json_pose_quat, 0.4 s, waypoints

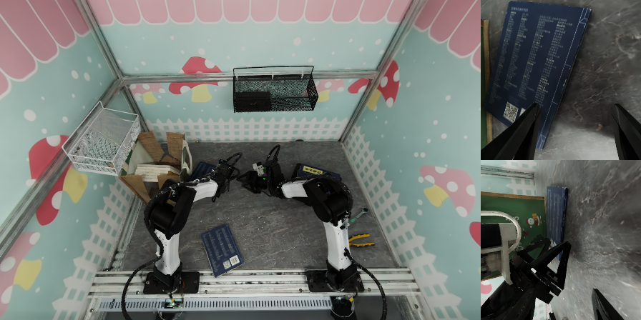R 410 39 71, 28 87 -40, -6 -40 -91, 54. L 436 165 36, 62 20 -76, 0 -97 -26, 68. Camera -129 47 890, 64 0 -77, -1 -100 0
{"right": {"position": [0.410, 0.039, 0.071], "rotation": [0.539, -0.830, 0.103, -0.101], "gripper": 0.054}, "left": {"position": [0.436, 0.165, 0.036], "rotation": [0.122, -0.936, 0.043, -0.328], "gripper": 0.068}}

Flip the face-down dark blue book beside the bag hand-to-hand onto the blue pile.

{"right": {"rotation": [0.539, -0.830, 0.102, -0.102]}, "left": {"position": [0.475, 0.180, 0.028], "rotation": [0.148, -0.932, 0.087, -0.319]}}
